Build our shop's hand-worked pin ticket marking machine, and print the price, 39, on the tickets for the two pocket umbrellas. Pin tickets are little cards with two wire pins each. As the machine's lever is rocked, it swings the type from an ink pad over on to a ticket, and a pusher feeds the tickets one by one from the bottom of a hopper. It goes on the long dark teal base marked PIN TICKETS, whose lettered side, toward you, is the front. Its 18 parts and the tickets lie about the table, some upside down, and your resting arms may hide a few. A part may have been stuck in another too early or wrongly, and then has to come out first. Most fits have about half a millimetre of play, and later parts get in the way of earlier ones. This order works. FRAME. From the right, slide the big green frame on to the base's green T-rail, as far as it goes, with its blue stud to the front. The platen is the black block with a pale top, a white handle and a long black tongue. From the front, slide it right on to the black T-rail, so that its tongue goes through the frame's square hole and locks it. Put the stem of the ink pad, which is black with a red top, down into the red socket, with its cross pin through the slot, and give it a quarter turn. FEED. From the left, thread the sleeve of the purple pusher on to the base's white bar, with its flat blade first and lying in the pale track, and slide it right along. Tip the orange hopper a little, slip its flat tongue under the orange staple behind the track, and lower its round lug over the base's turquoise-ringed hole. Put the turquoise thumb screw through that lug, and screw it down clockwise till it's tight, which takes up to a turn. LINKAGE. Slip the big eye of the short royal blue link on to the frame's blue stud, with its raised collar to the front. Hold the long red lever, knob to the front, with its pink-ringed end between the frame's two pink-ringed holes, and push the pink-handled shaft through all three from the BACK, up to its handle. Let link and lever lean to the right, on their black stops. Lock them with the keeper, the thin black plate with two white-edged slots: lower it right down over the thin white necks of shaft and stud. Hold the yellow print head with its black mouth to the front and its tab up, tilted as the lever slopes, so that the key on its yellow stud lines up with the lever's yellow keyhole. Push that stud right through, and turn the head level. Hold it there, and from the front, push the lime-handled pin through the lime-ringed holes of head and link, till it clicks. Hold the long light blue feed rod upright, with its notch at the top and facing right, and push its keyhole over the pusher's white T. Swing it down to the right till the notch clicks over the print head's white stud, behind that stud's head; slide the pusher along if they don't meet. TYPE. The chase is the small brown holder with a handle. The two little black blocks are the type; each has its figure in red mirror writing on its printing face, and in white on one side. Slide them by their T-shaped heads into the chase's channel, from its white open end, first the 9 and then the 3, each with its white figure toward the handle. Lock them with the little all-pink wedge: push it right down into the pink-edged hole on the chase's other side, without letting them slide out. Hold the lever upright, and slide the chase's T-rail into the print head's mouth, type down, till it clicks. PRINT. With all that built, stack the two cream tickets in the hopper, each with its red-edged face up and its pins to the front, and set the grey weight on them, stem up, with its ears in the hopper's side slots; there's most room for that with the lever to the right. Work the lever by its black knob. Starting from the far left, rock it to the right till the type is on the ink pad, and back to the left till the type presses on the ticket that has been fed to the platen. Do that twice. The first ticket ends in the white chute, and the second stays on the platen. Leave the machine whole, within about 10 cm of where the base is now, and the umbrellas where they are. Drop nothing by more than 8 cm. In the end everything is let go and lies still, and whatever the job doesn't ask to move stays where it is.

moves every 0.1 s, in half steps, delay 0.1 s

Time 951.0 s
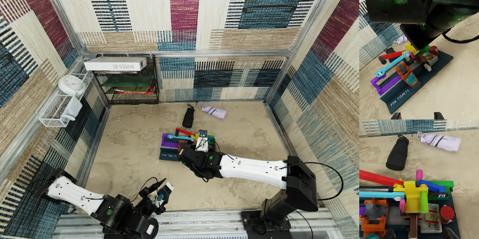C550 R521671352510551585599500488047 L484660304557528577568537436030

hold
hold
hold
hold
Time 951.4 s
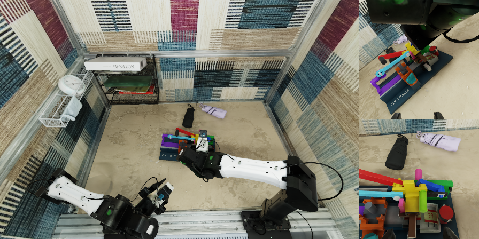C550 R521671352510551585599499488047 L484660304557528577568537436030

hold
hold
hold
hold
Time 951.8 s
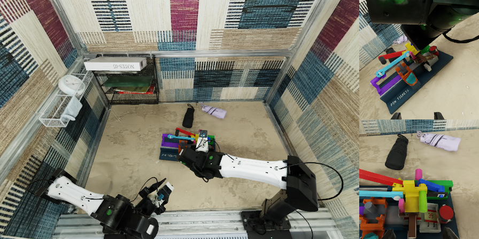C550 R521671352510551585599499488047 L484660304557528577568537436030

hold
hold
hold
hold
